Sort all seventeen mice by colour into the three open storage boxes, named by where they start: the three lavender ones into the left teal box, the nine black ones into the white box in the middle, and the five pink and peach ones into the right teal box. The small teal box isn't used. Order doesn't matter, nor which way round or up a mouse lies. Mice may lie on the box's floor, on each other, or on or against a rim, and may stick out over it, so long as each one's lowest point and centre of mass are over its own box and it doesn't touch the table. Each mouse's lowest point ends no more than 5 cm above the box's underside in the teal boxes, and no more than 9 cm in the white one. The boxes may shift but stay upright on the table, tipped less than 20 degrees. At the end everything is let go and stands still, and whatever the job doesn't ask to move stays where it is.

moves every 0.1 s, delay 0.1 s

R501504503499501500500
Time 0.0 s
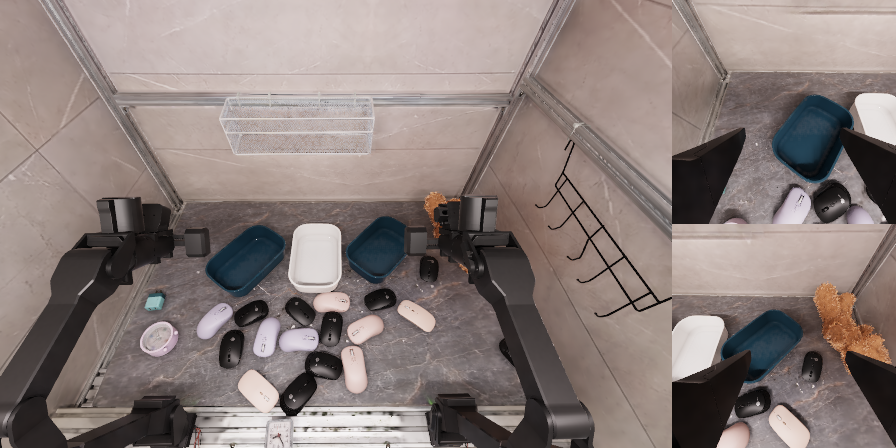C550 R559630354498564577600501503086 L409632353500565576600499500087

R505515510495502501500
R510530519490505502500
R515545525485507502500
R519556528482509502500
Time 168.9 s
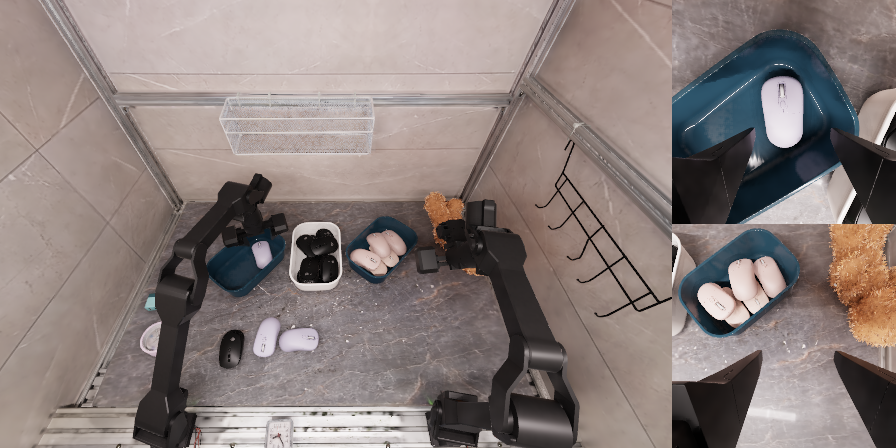C550 R569655351495588547599500511065 L441680382496599516595499530069

L534501471497527503500
L537502465497531504500
L537503459497535504500
L536503454497537503500
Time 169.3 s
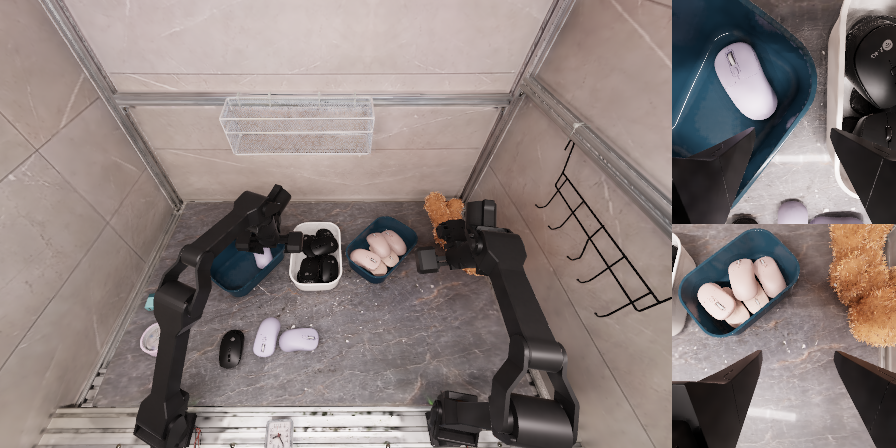C550 R569655351495588547599500511065 L454680370498599513600503491069

L535504450497539503500
L531505448497540503500
L527506446497540504500
L522507445497539503500
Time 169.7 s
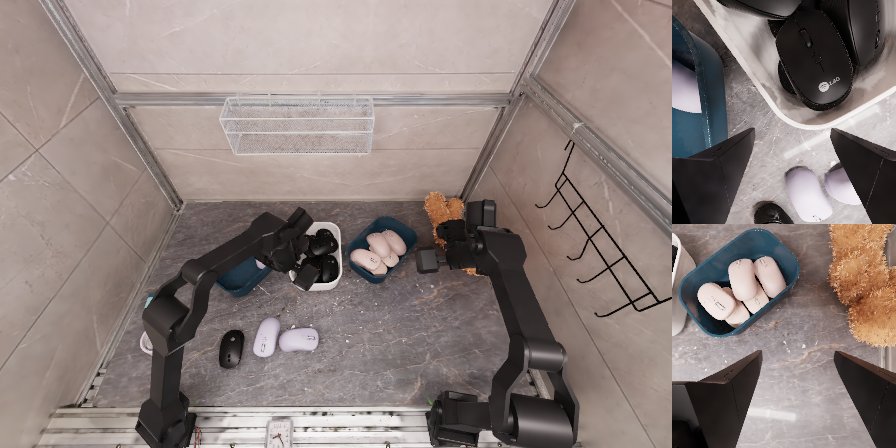C550 R569655351495588547599500511065 L468682350501600508580504441069

L517507446497538503500
L512508448497536502500
L508508452498534502500
L504508457498530502500
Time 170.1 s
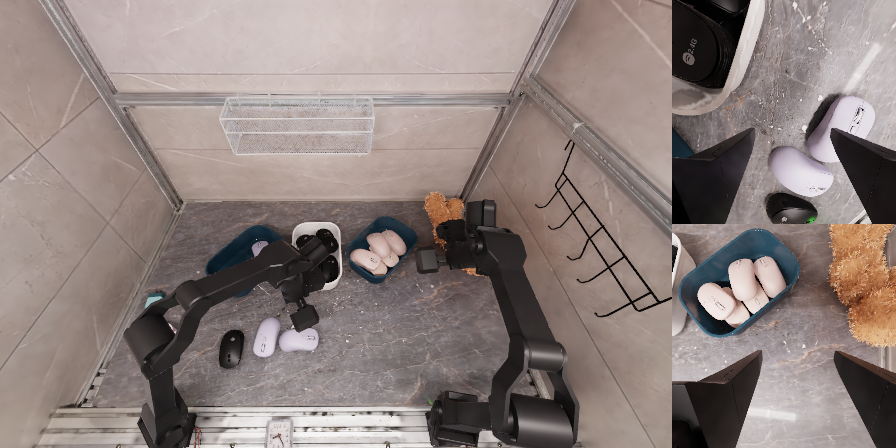C550 R569655351495588547599500511065 L474684329501600503540502409069

L501506463498526502500
L500505470499521501500
L500504478499515500500
L499503487499509500500
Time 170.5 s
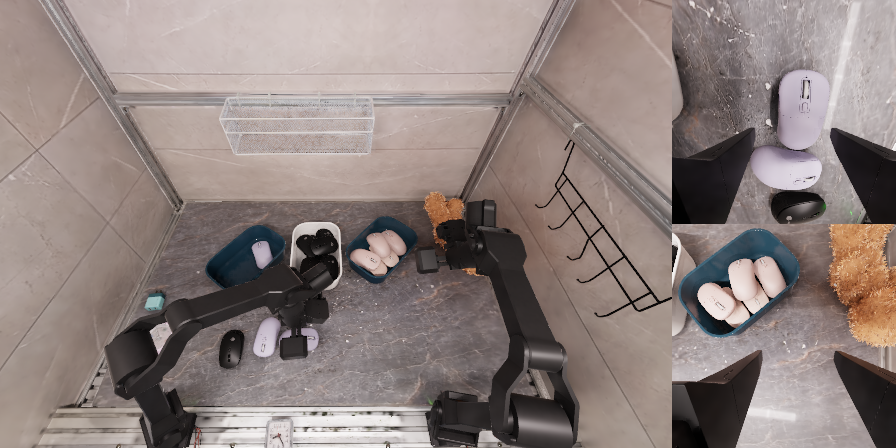C550 R569655351495588547599500511065 L474687315499600500507500400069

L500501496500504500500
hold
hold
hold
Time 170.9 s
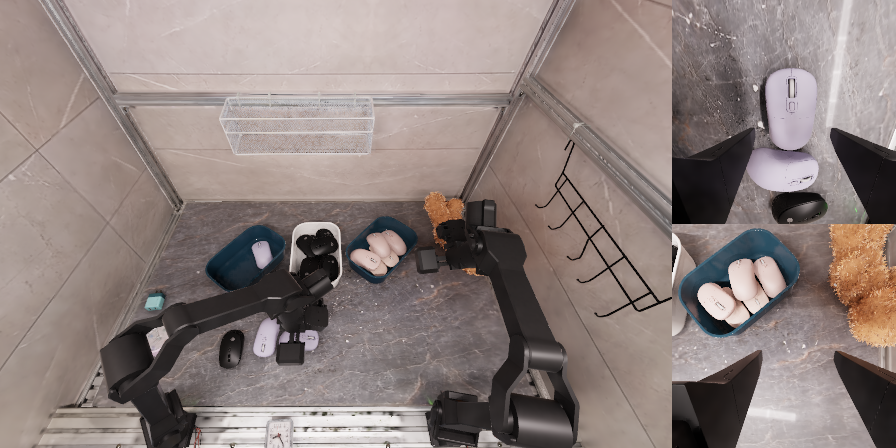C550 R569655351495588547599500511065 L474687313500600499502499400069

hold
L500511500
L501533501
L500540500
L499524499
L500506500
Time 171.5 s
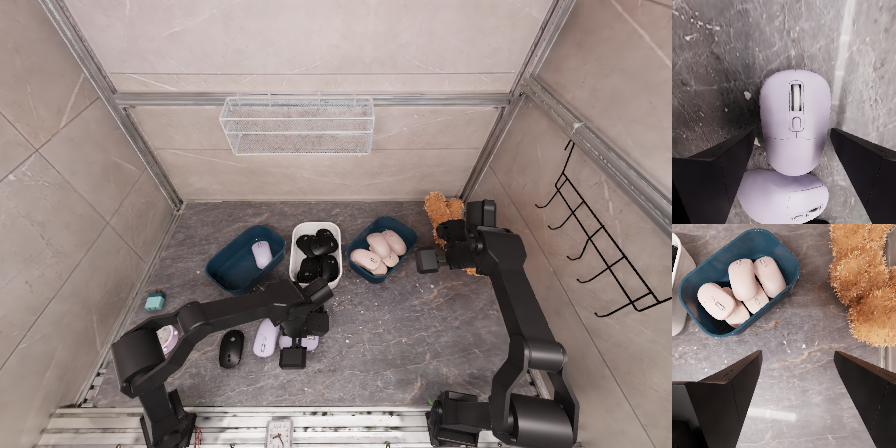C550 R569655351495588547599500511065 L475698313500600500502500400069

hold
hold
hold
L500500500500500500475
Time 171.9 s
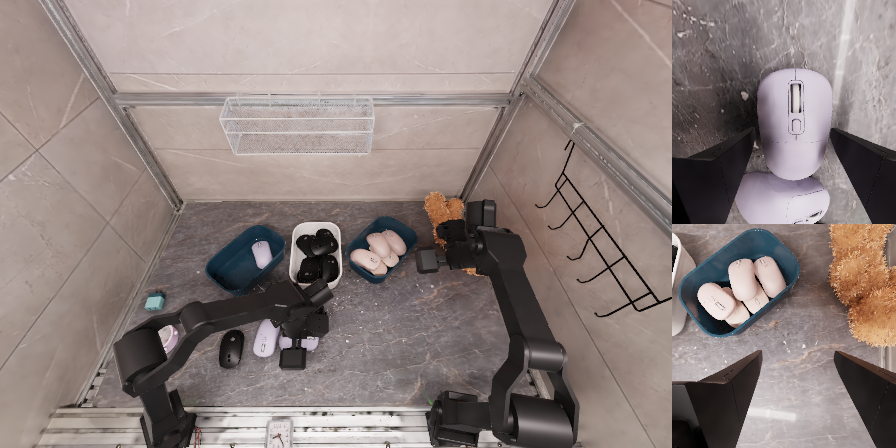C550 R569655351495588547599500511065 L474698313500600500502500400069

L500500500500499500475
L500500500500500500487
L500499500500500500491
L499494499500500500491
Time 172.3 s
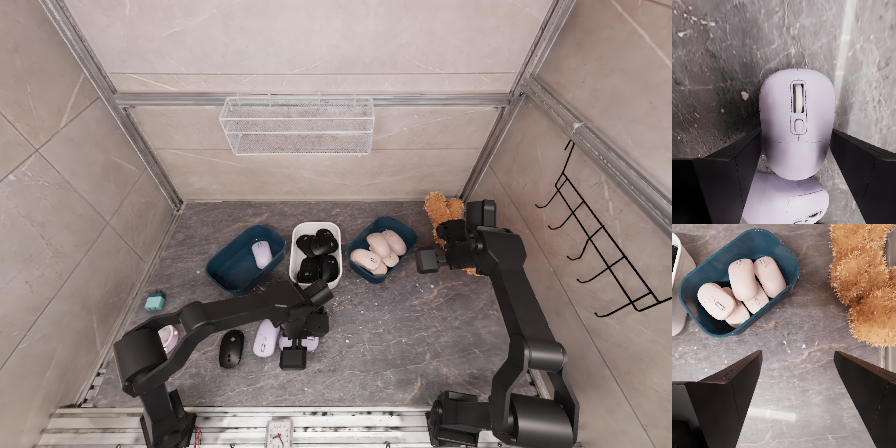C550 R569655351495588547599500511065 L474698313500600500502500400053

L499488500500500500491
L501484500
L501484500
L500484500
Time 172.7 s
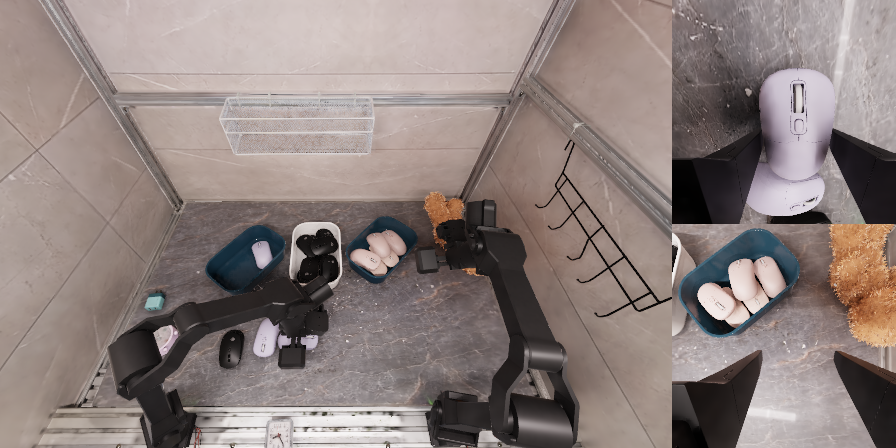C550 R569655351495588547599500511065 L474694312500600499502499400053

L500484501
L500484501
L500485500
L500491500
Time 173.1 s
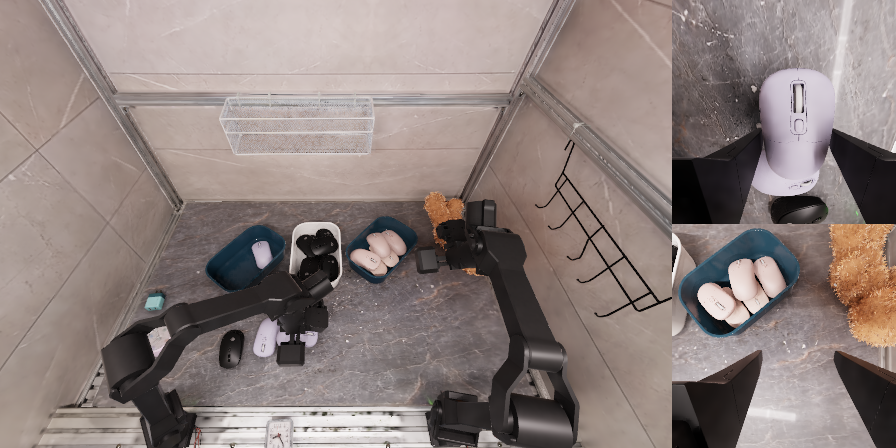C550 R569655351495588547599500511065 L474688313500600499502499400053

L501496500
L500500501
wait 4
L498499505500497500490
L492497518500488500490
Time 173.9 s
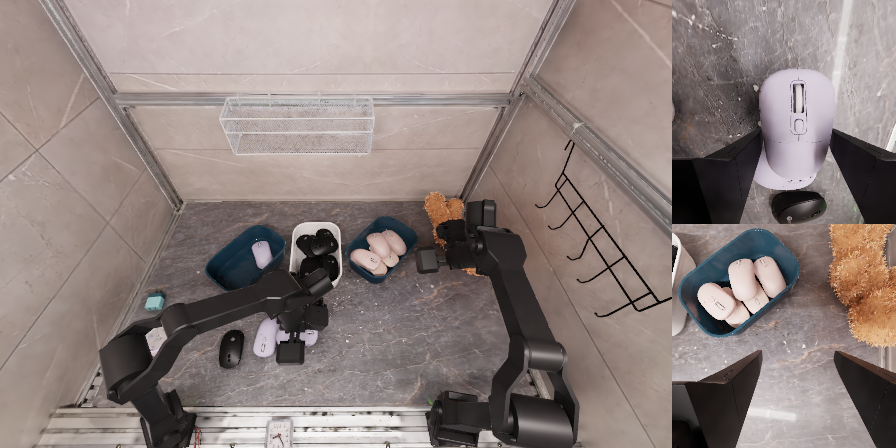C550 R569655351495588547599500511065 L474686313500600500502500400053

L482493537501476499490
L471491552501464498490
L459488563501456497490
L446487566501451497490
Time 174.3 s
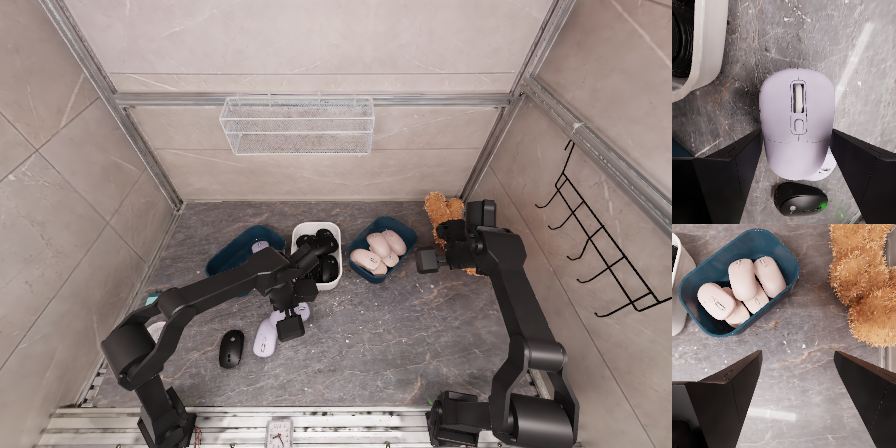C550 R569655351495588547599500511065 L466684329501600501538501408053

L436487564502449498490
L429487558502450498490
L428488548502454497490
L432490536502460498490
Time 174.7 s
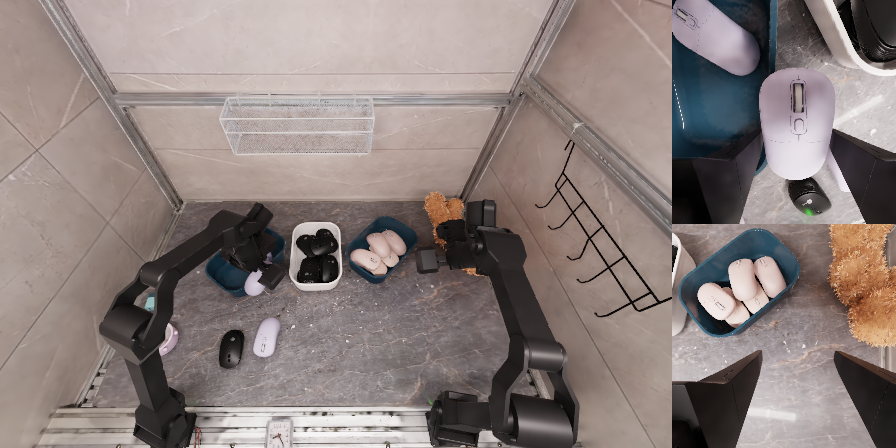C550 R569655351495588547599500511065 L441679353502600505588501453053

L446493524501469498490
L466495514501481499490
L486498505500492499490
hold
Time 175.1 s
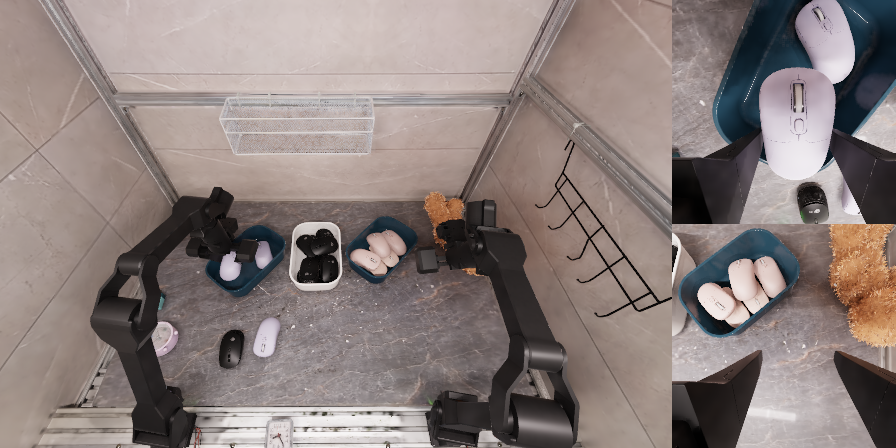C550 R569655351495588547599500511065 L422676362501600507599500489053

hold
hold
hold
L501521502498500500490
L501559502494500501490
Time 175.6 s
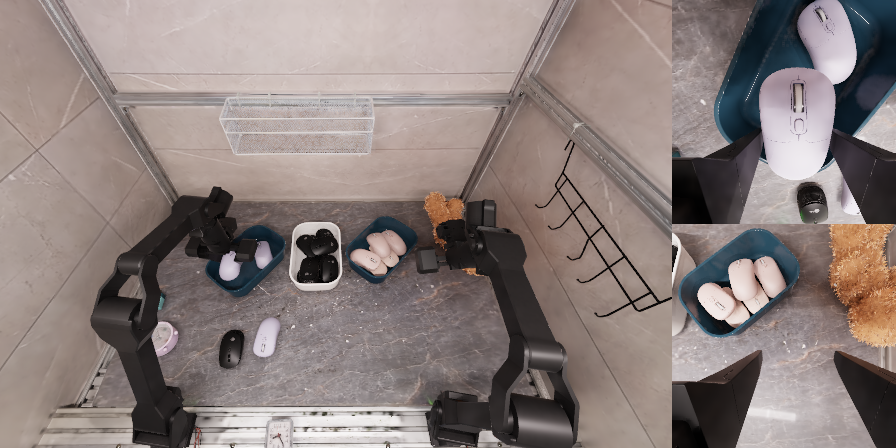C550 R569655351495588547599500511065 L422678362501600507599500490053

L500572499492500501490
L500542497495500501490
L500509500
hold
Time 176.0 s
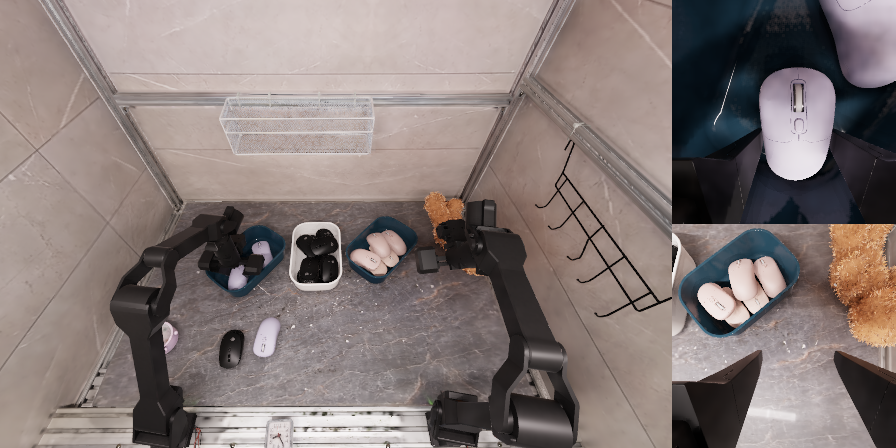C550 R569655351495588547599500511065 L422697361500600500599500489053

hold
hold
L499500500500500500517
L499499500500500500517
